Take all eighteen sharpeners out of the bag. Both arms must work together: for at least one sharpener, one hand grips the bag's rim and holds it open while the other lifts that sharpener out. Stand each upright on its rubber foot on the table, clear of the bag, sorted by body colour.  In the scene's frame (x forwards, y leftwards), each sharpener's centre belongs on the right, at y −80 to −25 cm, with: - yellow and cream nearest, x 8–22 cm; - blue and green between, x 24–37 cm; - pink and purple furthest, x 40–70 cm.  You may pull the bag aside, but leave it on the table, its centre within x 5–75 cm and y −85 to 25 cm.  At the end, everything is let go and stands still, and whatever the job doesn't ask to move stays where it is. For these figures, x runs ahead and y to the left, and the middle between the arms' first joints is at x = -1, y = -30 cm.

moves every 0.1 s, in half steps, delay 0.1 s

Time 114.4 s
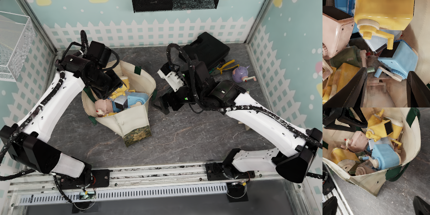C561 R499653346430565531559527576094 L454666362518593531578467554044

L529568524
L524566535508496500500
L518550545512496499500
L516540543512496499500
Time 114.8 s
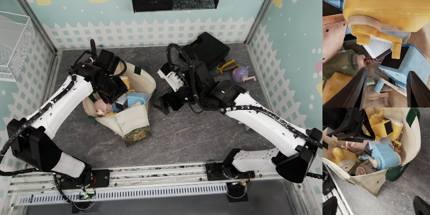C561 R499653346430565531559527576094 L458677363517595528578470554044

L512530539512498499500
L510526533510498499500
L507516524508498500500
L503508516508498500500
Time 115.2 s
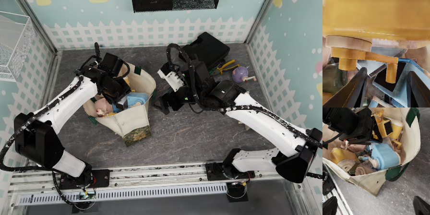C561 R499653346430565531559527576094 L459683366518594530578468554044

L501502512506498500460
L499500510506498500460
L498500506504498502478
L496500504502498502492
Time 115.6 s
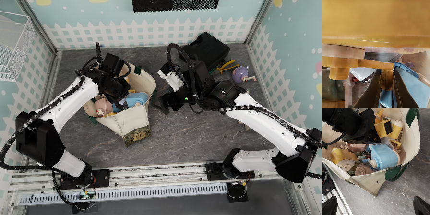C561 R499653346430565531559527576094 L460683368518593532577466554010

L496500504502498502492
L496500504502498502492
L496500504
L496500504
L496500504
L496500504
L496500502
L496500502
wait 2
